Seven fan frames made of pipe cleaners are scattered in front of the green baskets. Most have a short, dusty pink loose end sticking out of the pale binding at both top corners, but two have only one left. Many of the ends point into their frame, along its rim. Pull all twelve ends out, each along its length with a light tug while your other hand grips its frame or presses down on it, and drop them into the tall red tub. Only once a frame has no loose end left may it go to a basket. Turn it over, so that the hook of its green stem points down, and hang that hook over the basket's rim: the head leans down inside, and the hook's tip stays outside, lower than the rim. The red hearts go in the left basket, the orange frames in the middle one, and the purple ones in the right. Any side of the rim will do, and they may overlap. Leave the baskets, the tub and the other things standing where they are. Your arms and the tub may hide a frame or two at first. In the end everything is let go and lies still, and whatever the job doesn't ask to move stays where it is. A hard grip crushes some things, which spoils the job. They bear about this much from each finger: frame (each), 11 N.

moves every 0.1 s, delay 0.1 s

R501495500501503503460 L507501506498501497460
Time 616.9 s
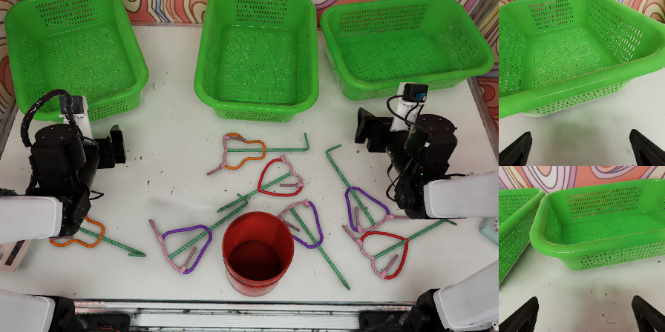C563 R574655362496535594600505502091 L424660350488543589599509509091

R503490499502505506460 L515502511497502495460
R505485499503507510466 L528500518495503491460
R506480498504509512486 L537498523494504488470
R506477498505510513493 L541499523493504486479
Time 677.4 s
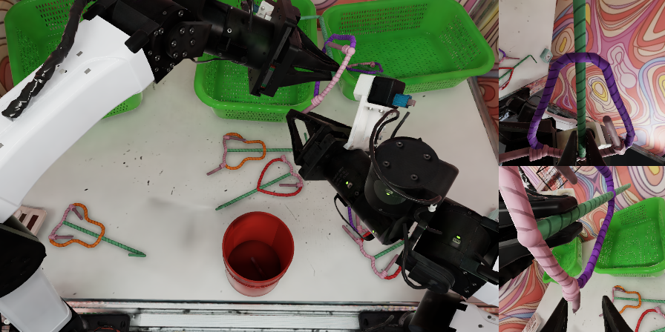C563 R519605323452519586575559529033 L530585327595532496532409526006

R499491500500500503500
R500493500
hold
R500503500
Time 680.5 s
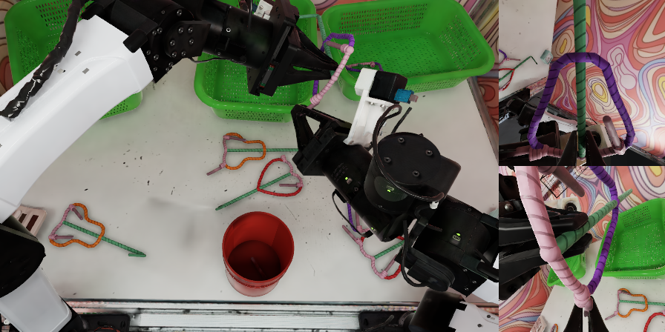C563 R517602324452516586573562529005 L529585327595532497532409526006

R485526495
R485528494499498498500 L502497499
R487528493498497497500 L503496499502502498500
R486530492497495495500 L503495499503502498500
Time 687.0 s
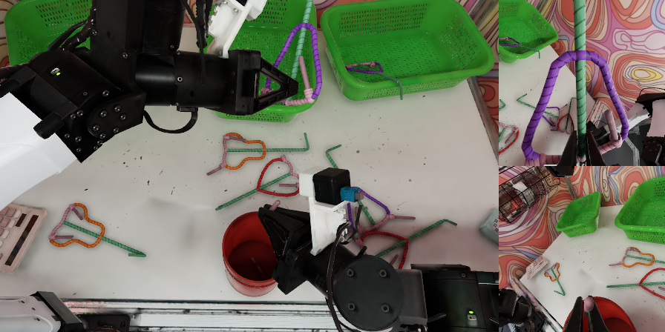C563 R506615290436533569576538553005 L516587318592531523538433437006

R495515487495495493500 L498498496517501503500
R495513488495496494500 L498496497515501503500
R495508492496497497500 L500495497512500502500
R496505495497498499500 L500495497511500502500
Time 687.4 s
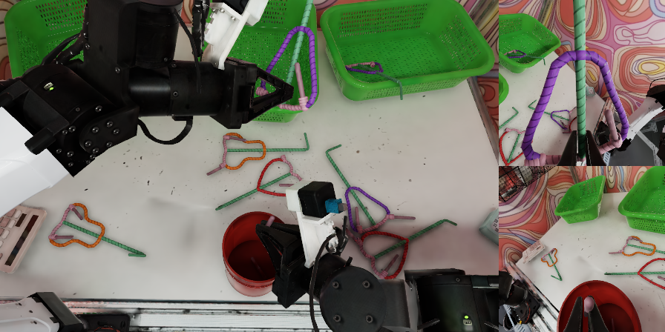C563 R505620286435541564576533556005 L514588317591531526540444428006

R497504497497499500500 L499496497511500502500
R497506496 L497497497512500502500
R497509496 L497497497512500502500
R498511496497500499500 L497496497512501502500
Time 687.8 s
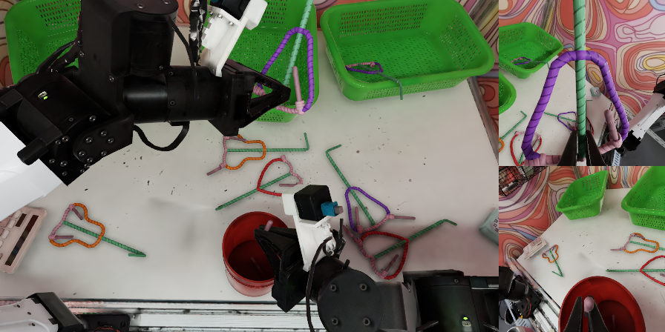C563 R505621285434542562575533557005 L513588316591531529541452423006

R498512498 L499496497510501501500
R498508500 L501496498508501500500
R498507500 L502496499505500500500
R498506500 L503495499504500500500
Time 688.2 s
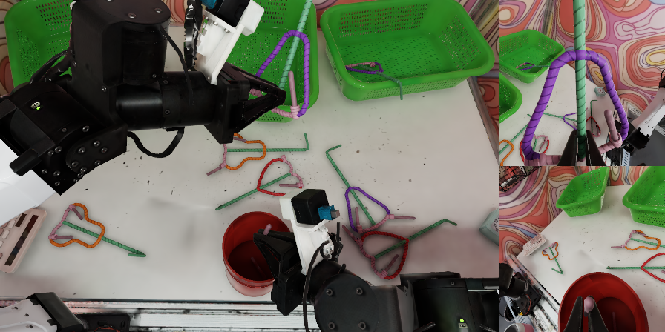C563 R505623284434543561575532558005 L512589316590530531541458419006

R499506500 L503495499
R498505500 L503495499
R499504500 L502495499
L501496500
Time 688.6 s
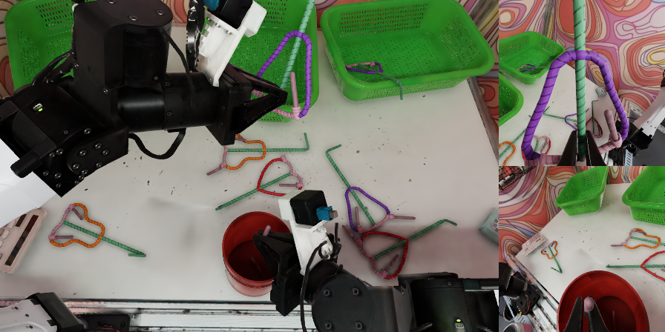C563 R504624284435544561575533557005 L512589316590529531542460418006

L500497500
L500497500
L500497500
L500498500
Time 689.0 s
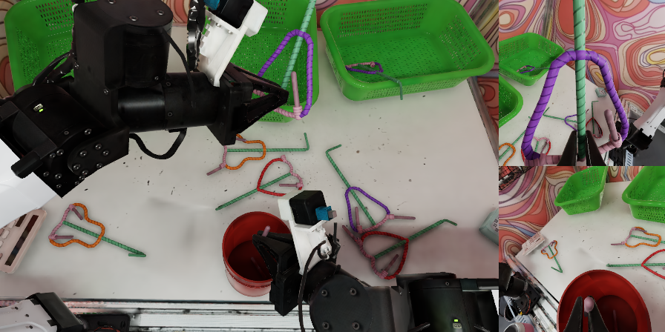C563 R504624284435544561575534556005 L512588316590529532541461418006

L500498500
L500498500
L500498500
L500498500
L500498500
L500498500
L500498500
L500498500
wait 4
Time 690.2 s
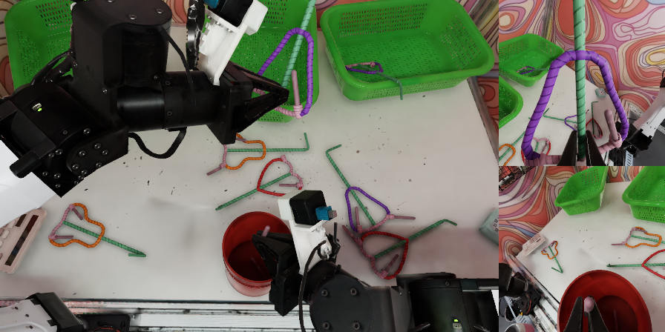C563 R504624284434544561575534556005 L512588316590529532541461418006

hold
R500500500500500500533
R500500500500500500533
R500500500500500500519
hold
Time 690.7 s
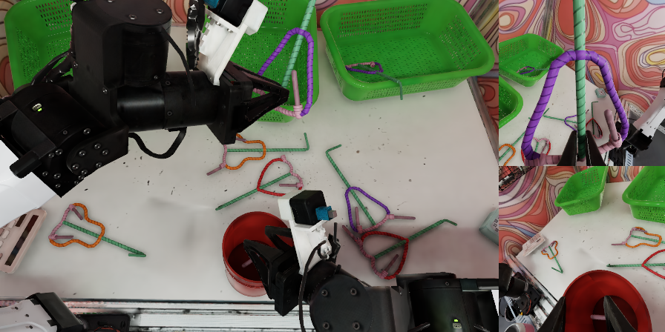C563 R504624284434544561575534556037 L513588316590529532541461418006

hold
hold
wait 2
R500496501 L495499498504501501500
R500492502499500501500 L491498497509501502500
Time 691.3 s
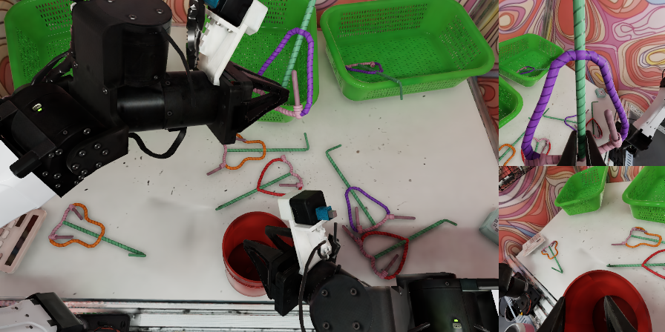C563 R504624284434544561575534556038 L512588316591528532541461418006

R500479506494500503500 L480493494516501503500
R501467509490500506500 L472491492521500504500
R504454512485500509500 L468491491522498505500
R507453509483499510500 L468491493522497504500
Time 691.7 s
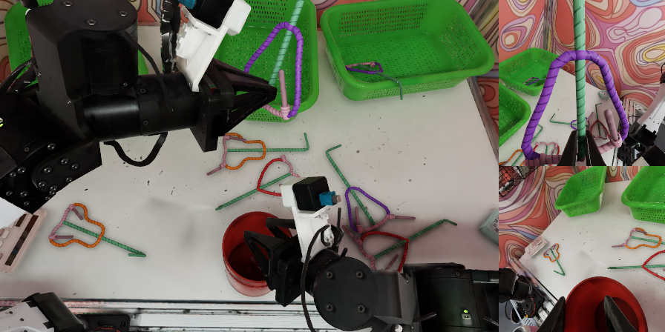C563 R504619287434545560575539553038 L507582312591523535540475412006

R508464505484498508500 L474496495517497504500
R510469501482497506500 L475500496516497505500
R513470501479497506500 L476501496516496506500
R511474499482497505500 L481505498513497505500
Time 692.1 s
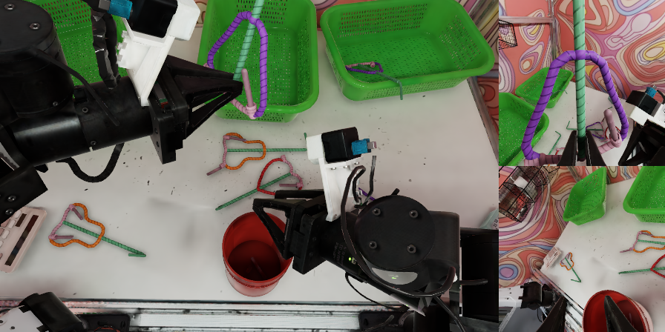C563 R507605291430545555570555545038 L498575308590514541542494409006

R511475497479497505500 L481504497514497506500
R512480495476496504500 L481506497515497506500
R514478496473497505500 L482508497516497507500
R514477494472497506500 L483508496516497508500
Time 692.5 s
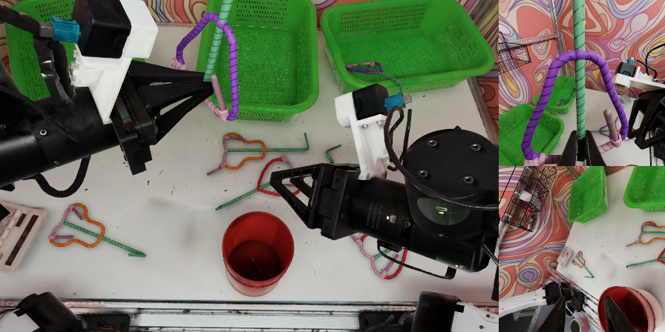C563 R512594295427548548566568532038 L491572305589508545544511411006

R512481490470496505500 L486509498516497508500
R510485488469495505500 L489512500515497509500
R508488487468495505500 L492518504513497510500
R507489485468495506500 L495520506511497510500
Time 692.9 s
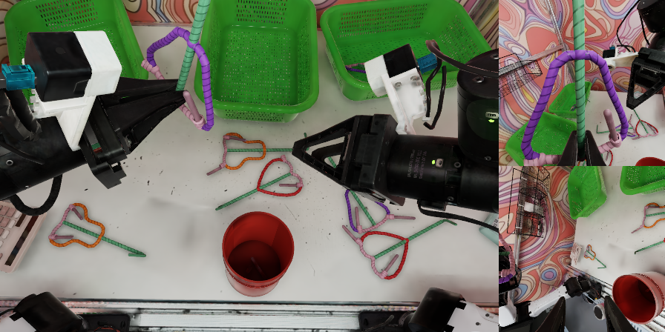C563 R516586297424553537560579511038 L485570301588503547544530416006

R504487485469495507500 L498524509509498511500
R503485486469495508500 L500527511508498511500
R501485488469495508500 L504532514507499512500
R499485489469495508500 L507537517505500513500
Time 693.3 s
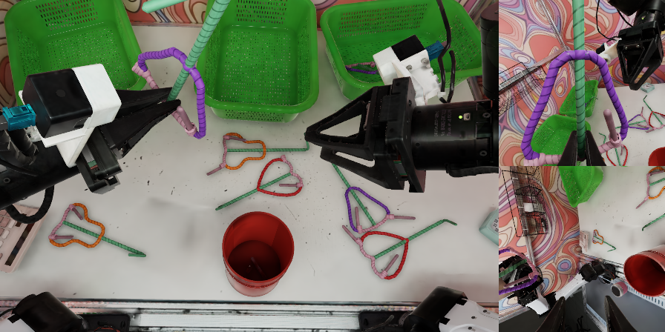C563 R518581298419555523554584489038 L484572301587503548543544421006

R496487491469494508500 L511545520503501515500
R494489492470493508500 L514549521501501516500
R495492491477494507500 L511542517500501513500
R495492491479495506500 L509539514500502512500
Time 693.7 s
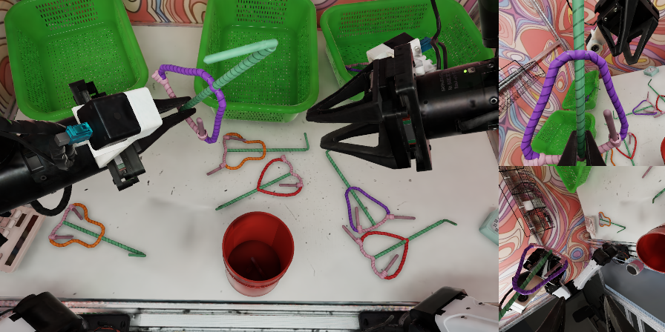C563 R517578300415552508548582467038 L486581305587511548536553423006

R495491491482495506500 L508536511501502511500
R495489495483496506500 L507535509501502510500
R495492497485497506500 L507534509501502509500
R497494496488497504500 L506529507500501507500
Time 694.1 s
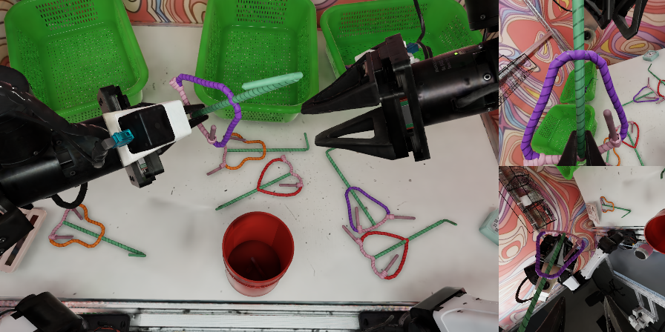C563 R516577300413548498544578456038 L488589308586518547530558424006

R496494495490498504500 L504527505501501507500
R494494495491498503500 L502525504502501507500
R493495496492498503500 L501526504503501508500
R491496498492498503500 L500526504503501508500
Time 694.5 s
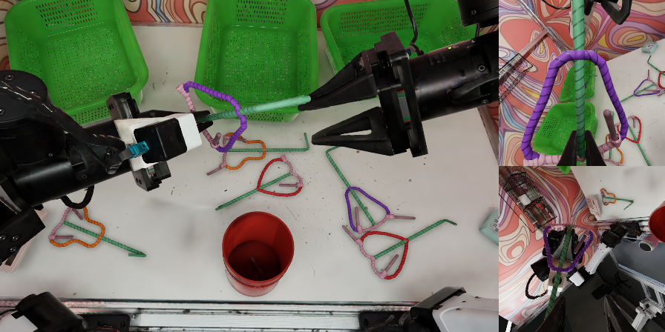C563 R515576300411546494543576450038 L489592309586520547525562426006

R491496500493498504500 L500525504503501508500
R490496499493498504500 L499525503503501508500
R492496498495497504500 L499521503502501506500
R493498497495497503500 L499519503500500505500
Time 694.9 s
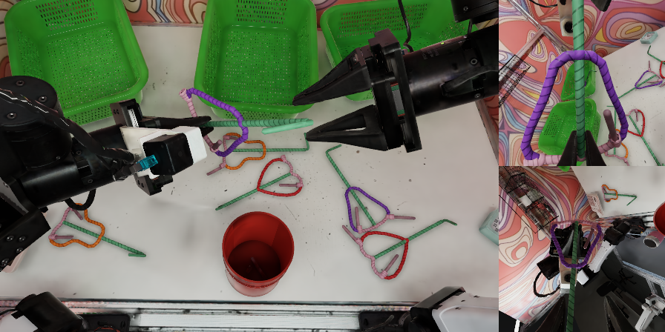C563 R514576301410544493540574447038 L489596309585522547521568430006

R495500498496497502500 L500516503499500503500
R496501497496498501500 L500515502498500502500
R496501497496498501500 L500516502497500502500
R496501497497498501500 L500516502497500502500
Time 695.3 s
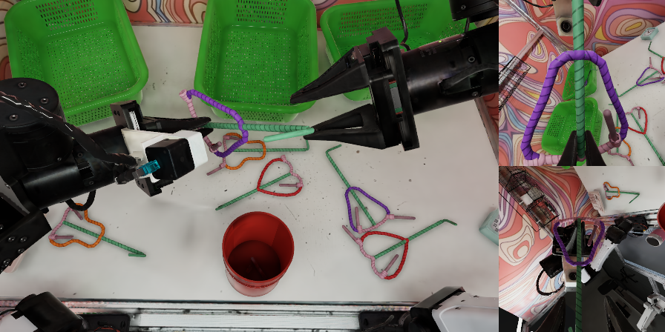C563 R513575301410543492540574446038 L488596310585523547520570431006

R497500498497498501500 L501514502497500502500
R498500499 L501509501
L501505501
L500503501
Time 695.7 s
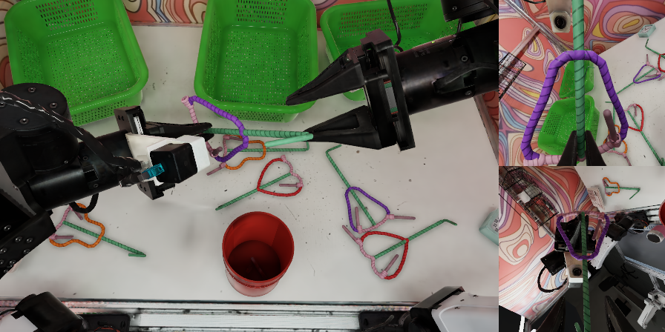C563 R512576301410542490540573444038 L488599310585525547518569430006

R501498498 L500502501
R501499498
R501499498
R501499499
R501499499
R501499498
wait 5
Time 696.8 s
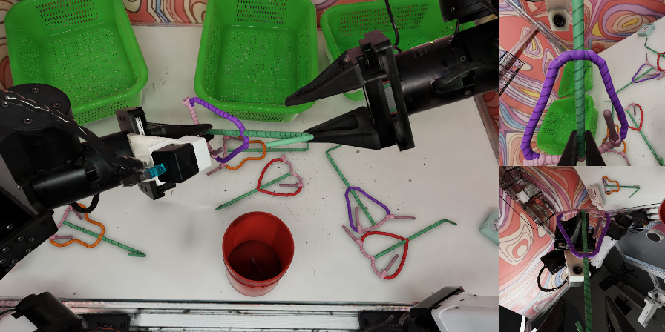C563 R512576301410542489540572444038 L489600310585525546518568429006

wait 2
R495501497
R490504496501500501500
R487508497
R486510502501502501500
R489508507501503501500
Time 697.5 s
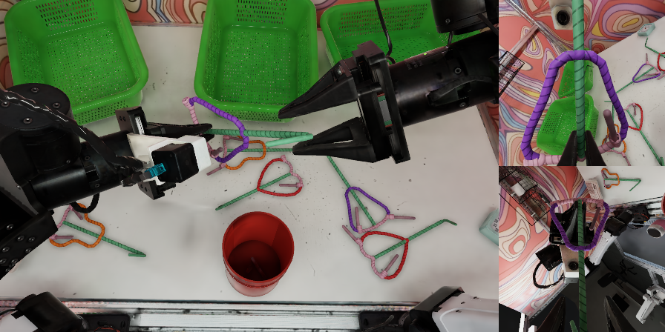C563 R509576297410540487541572444038 L488600310585525547518568429006

R489507509502503501500
R490506509502503501500
R491506508502502500500
R491506508502502500500
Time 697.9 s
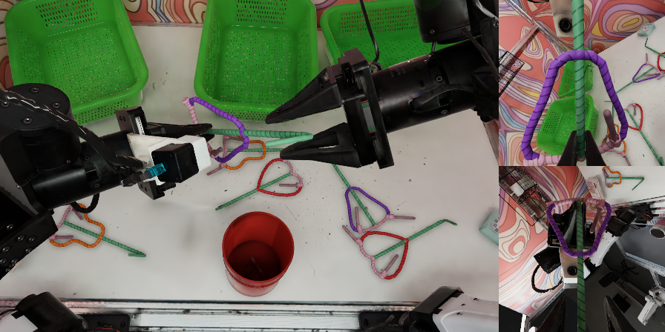C563 R507578297409539487540573444038 L488600310585525547518568429006

R491506508502502500500
R491508507
R491508507502503499500
R494506508502503499500
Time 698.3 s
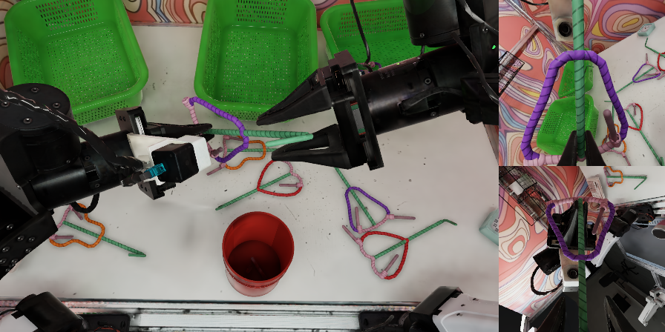C563 R504578297409539487540573444038 L488600310585525547518568429006

R496504508502503500500
R498504508502502500500
R498504507
R498505507
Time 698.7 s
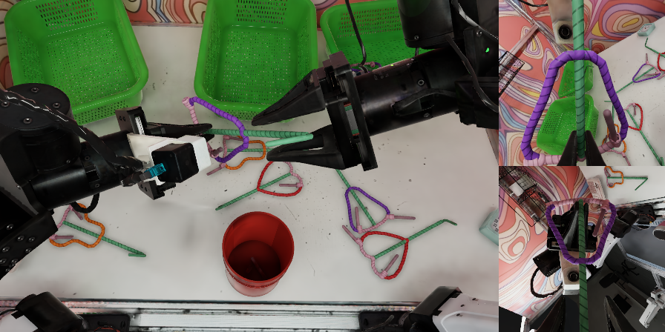C563 R504578297409539487539573444038 L488600310585525547518568429006

R498505507
R499504506
R499503505
R499502503
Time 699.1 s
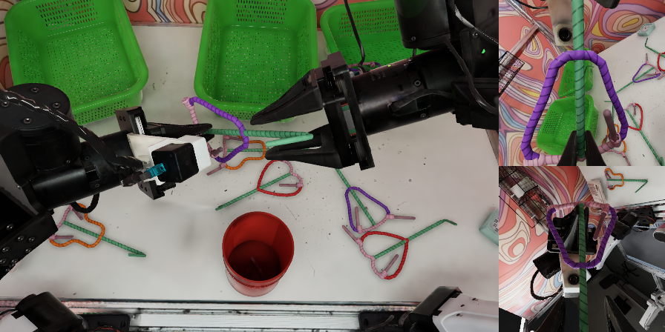C563 R503579298409540488539573444038 L488600310585525547518568429006

R500502502
R500501501
hold
hold
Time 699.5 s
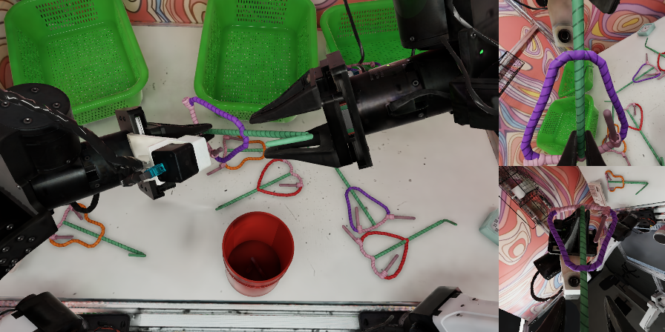C563 R503580298409540489539574445038 L488600310585525547518568429006

R500500500500500500470
R500500500500500500470
R500500500500500500485
hold
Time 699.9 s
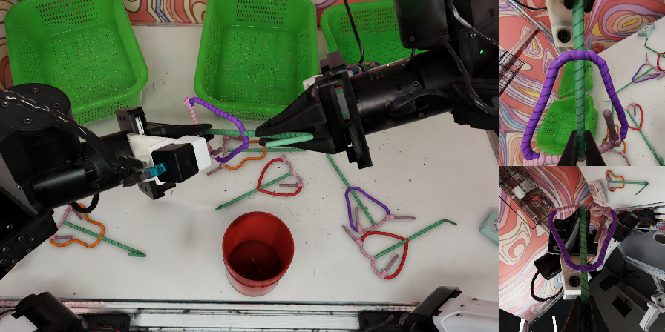C563 R503580298409540489539574445007 L489600310585525546518568429006

hold
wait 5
L500499500500500500528
L500499500500500500528
L500500500500500500516
